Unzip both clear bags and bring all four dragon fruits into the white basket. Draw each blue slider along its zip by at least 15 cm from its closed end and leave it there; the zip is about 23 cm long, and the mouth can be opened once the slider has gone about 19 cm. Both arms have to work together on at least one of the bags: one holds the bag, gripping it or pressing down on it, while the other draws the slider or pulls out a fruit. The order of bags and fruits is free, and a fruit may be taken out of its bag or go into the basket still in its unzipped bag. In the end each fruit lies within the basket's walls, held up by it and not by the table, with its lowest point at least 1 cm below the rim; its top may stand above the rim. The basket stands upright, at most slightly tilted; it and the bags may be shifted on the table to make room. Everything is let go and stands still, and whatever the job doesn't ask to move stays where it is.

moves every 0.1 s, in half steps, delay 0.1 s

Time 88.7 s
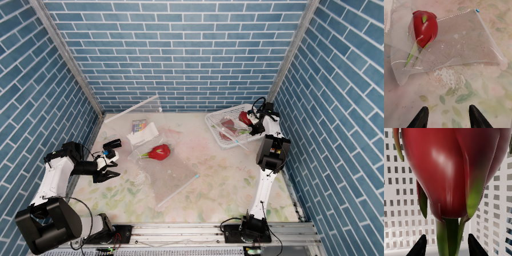C551 R595710418498592540594488533049 L412682338565572526541496409050

R509358495512500497500
R505378478512500498500
R502372475515500495500
R494370474520496498500
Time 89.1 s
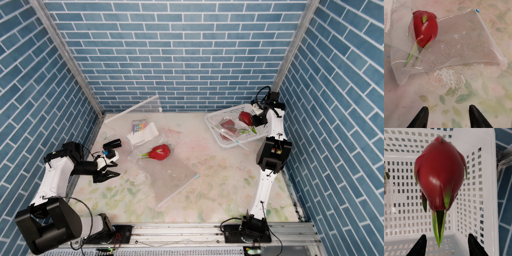C551 R595694419499589545593484532049 L412682338565572526541496409050

R486362477524492499500
R458358465527484503500
R433364452528480505500
R410376440527476509500
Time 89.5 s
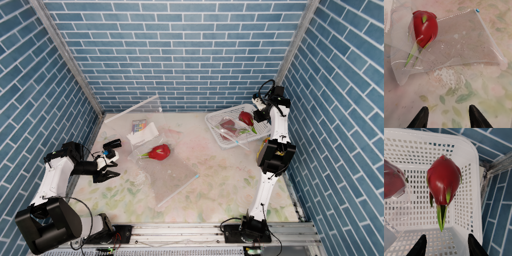C551 R591678414496585553592483535049 L412682338565572526541496409050

R397378446531474509500
R397396456531474509540
R406418460527476509540
R420434462522480509526
